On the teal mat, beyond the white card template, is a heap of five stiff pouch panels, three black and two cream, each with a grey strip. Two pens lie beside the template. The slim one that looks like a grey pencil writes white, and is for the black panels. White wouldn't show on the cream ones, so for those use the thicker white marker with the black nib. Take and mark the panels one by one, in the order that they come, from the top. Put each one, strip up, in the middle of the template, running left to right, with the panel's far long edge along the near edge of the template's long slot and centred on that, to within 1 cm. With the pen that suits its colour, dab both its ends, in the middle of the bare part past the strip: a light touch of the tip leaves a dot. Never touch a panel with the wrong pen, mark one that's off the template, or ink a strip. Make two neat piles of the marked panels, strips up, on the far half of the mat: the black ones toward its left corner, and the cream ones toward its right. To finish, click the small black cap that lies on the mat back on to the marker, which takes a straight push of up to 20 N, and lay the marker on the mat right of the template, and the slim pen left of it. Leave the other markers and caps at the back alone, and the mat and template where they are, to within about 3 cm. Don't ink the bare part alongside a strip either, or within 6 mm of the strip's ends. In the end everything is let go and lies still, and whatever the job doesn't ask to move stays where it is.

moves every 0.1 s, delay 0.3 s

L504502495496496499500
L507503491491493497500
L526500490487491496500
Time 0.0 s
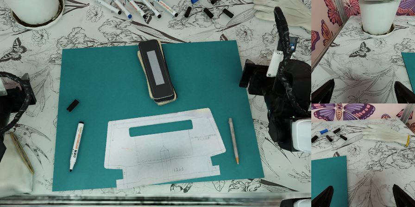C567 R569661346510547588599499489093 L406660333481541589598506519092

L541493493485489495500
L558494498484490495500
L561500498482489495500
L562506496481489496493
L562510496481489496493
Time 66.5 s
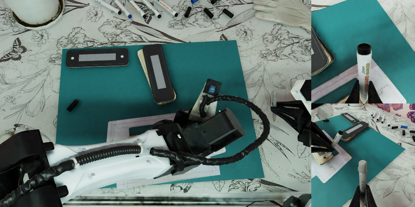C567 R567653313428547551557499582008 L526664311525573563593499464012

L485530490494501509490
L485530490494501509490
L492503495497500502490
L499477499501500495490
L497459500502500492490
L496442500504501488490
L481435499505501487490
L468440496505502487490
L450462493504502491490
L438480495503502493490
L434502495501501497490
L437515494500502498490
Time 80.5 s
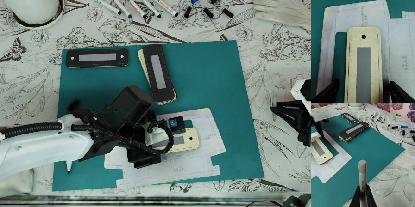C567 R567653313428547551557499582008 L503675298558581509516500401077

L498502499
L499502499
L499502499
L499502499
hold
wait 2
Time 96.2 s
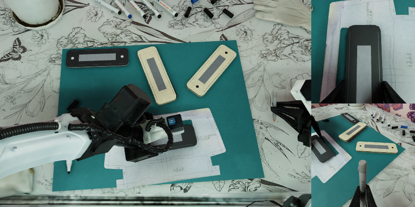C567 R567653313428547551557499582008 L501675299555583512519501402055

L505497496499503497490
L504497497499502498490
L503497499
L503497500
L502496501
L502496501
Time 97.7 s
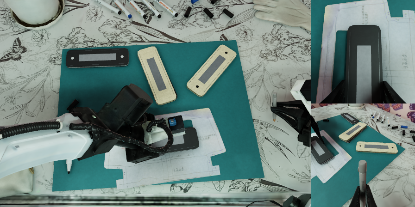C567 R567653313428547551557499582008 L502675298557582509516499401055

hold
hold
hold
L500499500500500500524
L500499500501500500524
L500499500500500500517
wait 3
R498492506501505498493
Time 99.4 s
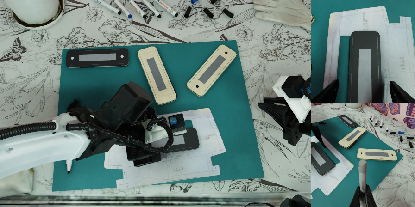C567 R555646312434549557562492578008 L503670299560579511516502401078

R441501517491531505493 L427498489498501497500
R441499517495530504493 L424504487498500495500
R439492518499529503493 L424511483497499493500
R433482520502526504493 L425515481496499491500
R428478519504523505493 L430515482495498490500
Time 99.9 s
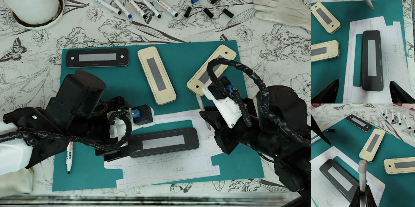C567 R523649306441561553569504572008 L485656299567572519518509402078

R425480517504520506493 L434513483495497490500
R434489514504515505493 L451512487495497492500
R443497511504511504493 L465512490495496494500
R465504510503509501493 L486510489495500495500
R479507510503506500493 L497510487494502496500
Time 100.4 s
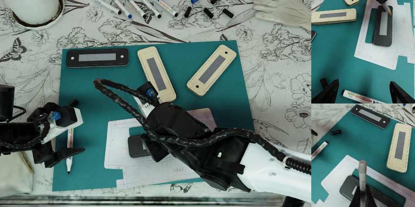C567 R492653303453571553578505562008 L453659299569566529534505406078

R490504510504505500493 L502509486494503496500
R494501510504505501493 L502508487495502497500
R494495510505504502493 L502507489495501497500
R493491510505504503493 L502508489495501497500
R493489510506504504493 L501507491495501497500
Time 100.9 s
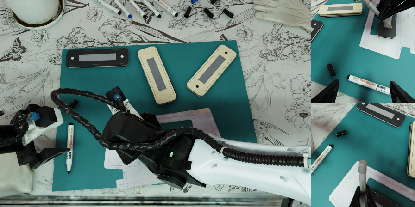C567 R481660303459574553581503559008 L446660298570565530536504407078

R493489510506504504493 L501505494497500498500
R493490510506504504493 L501501497
R493490509505503504493
R493490508505503504493
R493491507504502503493 L500498501
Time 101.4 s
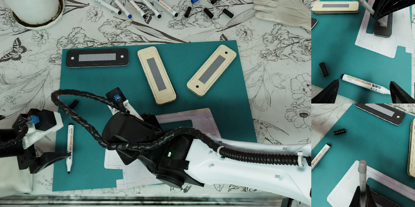C567 R482661303460575553581502558008 L447662296572564527535499406078

R495494504502501502493 L500498501
R498498502
hold
hold
R501502499
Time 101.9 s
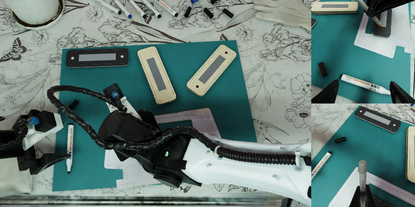C567 R480658305459571558583502556008 L447662296572564527535499406078

R501502499
R501502499
R501502499
R501502500
R501501499
R501501499
hold
R501501499
R501501499
R501502499
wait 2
R502510499499500497493
R504519499498500495493
R505524499497500494493
R505524498497500494493
R505519497498500495493
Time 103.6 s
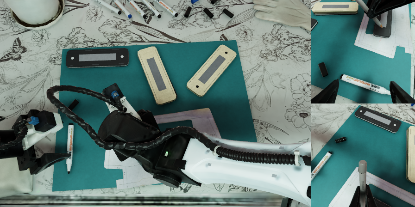C567 R480659305459571557583502556008 L447662296572563527536500407078

R506517496498500495493
R509518495497500494493
R512521494496500493493
R512521494496500492493
R512522493496499492493
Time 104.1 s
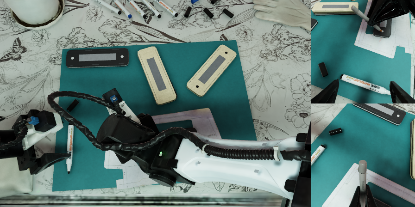C567 R480664305463574555583499556008 L447662296572563527536500407078

R512522493496499492493
R513522493496499492493
R513522493496499492493
R513522493496499492493
R505498497500500499493
R498475501503500506493
R501462502505499509493
R503450503506499512493
R517448503508497511493
R532455504508496508493
R552473507507496504493
R562484509508495502493
R563502509506496499493
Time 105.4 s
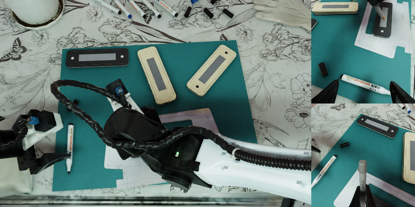C567 R482651305454567559582506557008 L447662296572563527536500407078

R558513508505496498493
R540521505501496497493
R527526503498497495493
R510520501498497496493
R502515499498497497493
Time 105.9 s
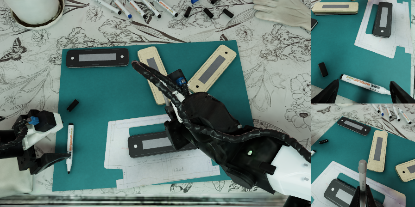C567 R509650310456564563583504555008 L447662296572563527536500407078

R499509499
R498503500
hold
hold
hold
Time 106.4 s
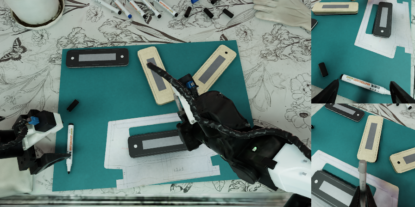C567 R514658311460570559583502555008 L447662296572563527536500407078

R501509500500499498493
R502519498497499496493
R504523497496499494493
R504520497496500495493
R504513497497500496493
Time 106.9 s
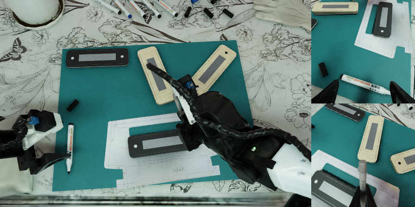C567 R514659311460571558583501556008 L447662296572563527536500407078

R504511497497500497493
R506514494496500496493
R509517491495500494493
R509517491494500494493
R509517491494500494493
R510517491494500494493
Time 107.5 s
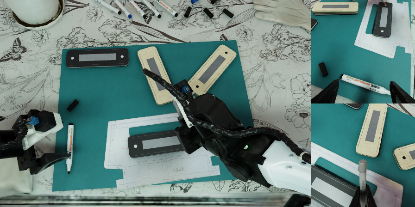C567 R515665310463575555582499557008 L447662296572563527536500407078

R510518490494500494493
R510518490494500494493
R510517490494500494493
R503495497501500501493 L506497508502498502500
R497473504508500507493 L511494517504495503500
R495460502511496510493 L533496519504495504500
R493451500513492513493 L550499519502496505500
R507462492512483511493 L566503513501499506500
R521476485510475508493 L571504513500499507500
R543495481509471505493 L574501516501500508500
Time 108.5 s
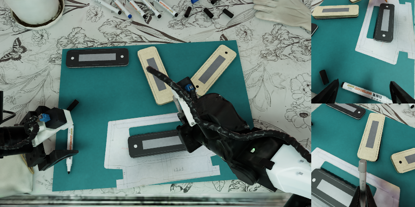C567 R514658310457568559582501558008 L454661297571565528534503406078

R553507478508468503493 L577496520503501507500
R558512475505470506493 L575497520504501506500
R554510471503470511493 L573501516503501505500
R550501476506472512493 L556507512502500505500
R548491484511474511493 L542511510500500504500
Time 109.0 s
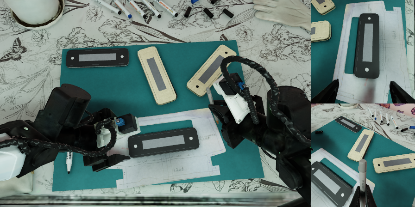C567 R535650312443555561573499568008 L484665296566574515520502402078

R541484498515481507493 L521511509500498503500
R542485507514489503493 L510510508500498502500
R524488504511493502493 L504505507
R500489496507493503493 L504502507
R487489492503494504493 L504501507
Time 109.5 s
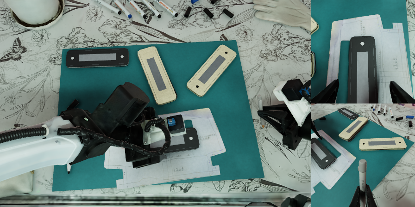C567 R563656312432552552562504578008 L503669297562578511515502401078

R489490493501496506493 L504501507
R490491495500498506493 L504501507
R491491496500499506493 L504501507
R493492497499499505493 L505500507
R495494497499500504493 L505497506
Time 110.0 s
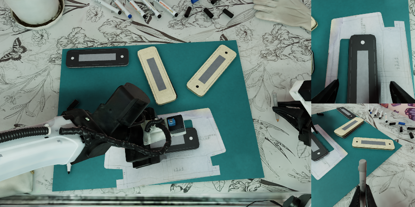C567 R569656314431550552558495581008 L503669297561578511515502401078

R497495498 L504496505
R499497500 L502497503
hold
hold
hold
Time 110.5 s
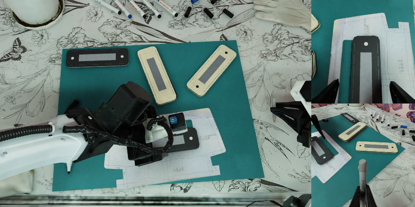C567 R567654313428546552558499582008 L504670299561578513516503401078

hold
L498506499499500501500
L496511498498501503500
L496516497497501504500
L495518496496501504500
L495514496497501503500
L496510497497501503500
L497506498
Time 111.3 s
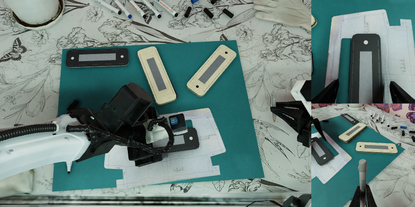C567 R566653313428546552558499582008 L503672299560580511516502401078

L497505498
L496504497
L496504496
L496504497
L496504497
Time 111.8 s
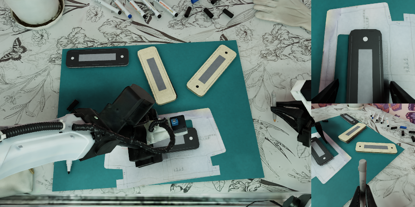C567 R567653313428546552558499582008 L503675299558581510516501401078

L496503497
L497503497
L498502498
L499501499
hold
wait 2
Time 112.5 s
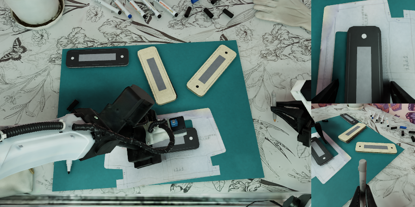C567 R567653313428546552558499582008 L503676298557582509516500401078

hold
L500500499500500499469
L500500499500500499469
L500500500500500500484
L500500500500499500493
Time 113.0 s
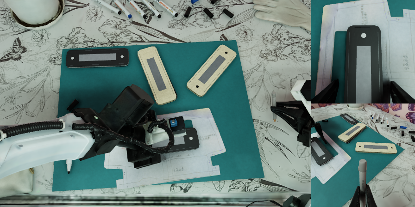C567 R567653313428546552558499582008 L502676298557582508515499401071

L500500500500499500493
L500500500500499500493
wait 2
L501488501503500497490
L503476502505501495490
L497467506505503495490
L492460511506505494490
L478463526505507497490
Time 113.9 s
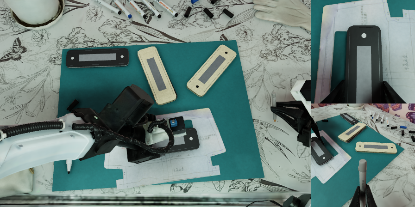C567 R567653313428546552558499582008 L502675298557582508515499401055

L469467537503509499490
L462476549502509500490
L459484552501510501490
L457495550499510502490
L456502547498511503490
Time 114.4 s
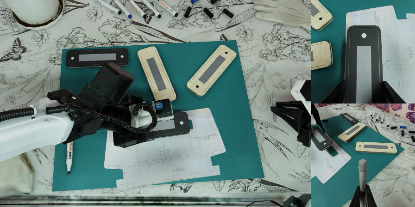C567 R567653313428546552558499582008 L494665308560579511514503401055

L456500546498510502490
L457497546498510501490
L458495548498509501490
L458495548497509500490
L464498543497507500490
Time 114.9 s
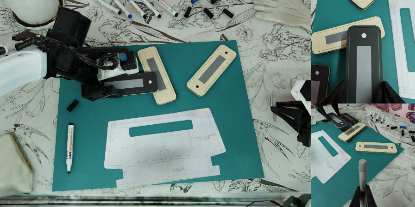C567 R567653313428546552558499582008 L474664335558581511511505401055

L469500537497505499490
L482508519495504499490
L493514508494503498490
L500520495492503498490
L504522491492503498490
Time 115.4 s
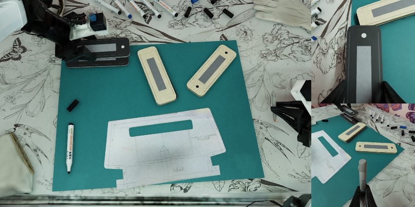C567 R567653313428546552558499582008 L457664360556582513509510401055

L504516492493502498490
L504509494495502498490
L504502495497502498490
L504498496498502498490
L503497496498502498490
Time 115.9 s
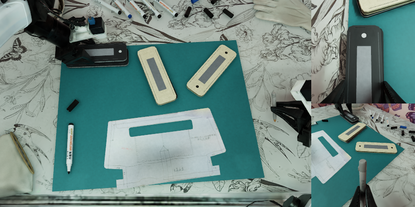C567 R567653313428546552558499582008 L455673361556583507508503400055

L503497496498502498490
L504497496498502498490
L503497496498501498490
L503497497498501498490
L503499497
L502499498
L501500498
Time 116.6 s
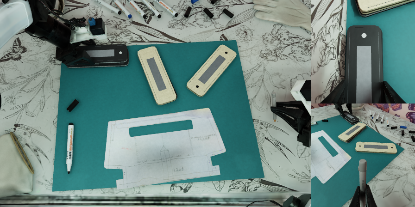C567 R567653313428546552558499582008 L455673360557582505507502400055

hold
hold
hold
hold
L500500500500500500524
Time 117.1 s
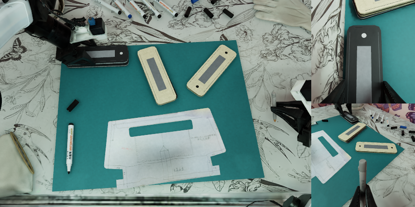C567 R567653313428546552558499582008 L456673360558582504506500400055

L500501500500500500524
L500501500500500500516
hold
hold
hold
hold
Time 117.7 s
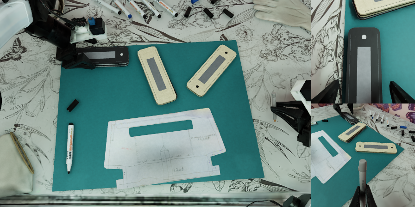C567 R567653313428546552558499582008 L456672360558581504506500400077

hold
L500482507505498500500
L501464515511497499500
L505449522515488497500
L509435528518479496500
L517436523515465493500
L524445519511455491500
L529466508504449490500
L529479505500445489500
L524487503499443490500
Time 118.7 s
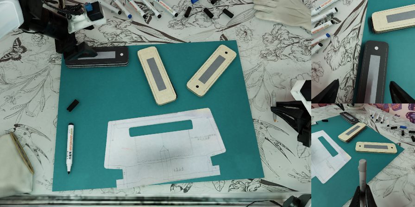C567 R567653313428546552558499582008 L458660363558578523526509404077

L519488502499441491500
L517486501501440492500
L515484500502440493500
L512493496501440496500
L509502492500440499500
